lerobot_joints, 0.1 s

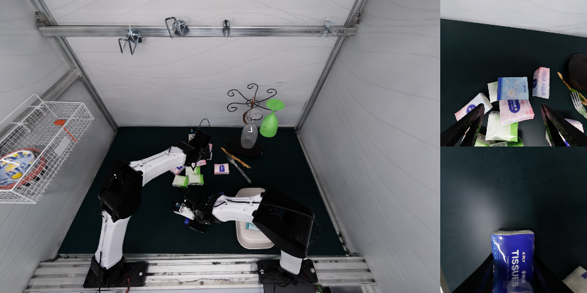R joints 59 106 57 -19 -5 -12, 184 39 16, 11 37 -92, 96 -30 0, 44. L joints -37 125 100 -31 -29 -36, 486 52 103, 67 10 -74, 15 -99 0, 88. Camera -55 -60 793, 64 -1 -77, -2 -100 0
{"right_j1.pos": 59.5, "right_j2.pos": 105.7, "right_j3.pos": 57.2, "right_j4.pos": -19.1, "right_j5.pos": -4.9, "right_j6.pos": -12.5, "right_grip.pos": 49, "left_j1.pos": -36.6, "left_j2.pos": 125.2, "left_j3.pos": 99.7, "left_j4.pos": -30.9, "left_j5.pos": -28.8, "left_j6.pos": -36.2, "left_grip.pos": 99}

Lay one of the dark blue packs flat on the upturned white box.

{"right_j1.pos": 59.3, "right_j2.pos": 104.0, "right_j3.pos": 58.3, "right_j4.pos": -23.5, "right_j5.pos": -4.7, "right_j6.pos": -12.7, "right_grip.pos": 42, "left_j1.pos": -36.6, "left_j2.pos": 125.2, "left_j3.pos": 99.7, "left_j4.pos": -30.9, "left_j5.pos": -28.8, "left_j6.pos": -36.2, "left_grip.pos": 100}
